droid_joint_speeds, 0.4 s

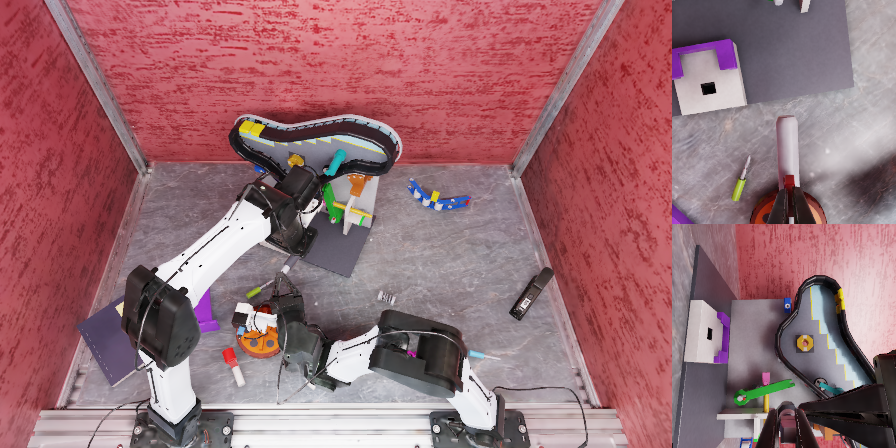R joints 73 123 58 64 58 -89, 280 114 152, 97 25 1, -1 0 100, 9. L joints -33 107 100 -67 -2 -3, 350 79 179, 25 -15 -96, -50 -87 0, 5. Camera -132 21 962, 57 -3 -82, -1 -100 3

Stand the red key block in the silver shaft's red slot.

[0.00, 0.00, 0.01, 0.00, 0.00, 0.00, 1.00, 0.00, 0.00, 0.00, 0.00, 0.00, 0.00, 1.00]
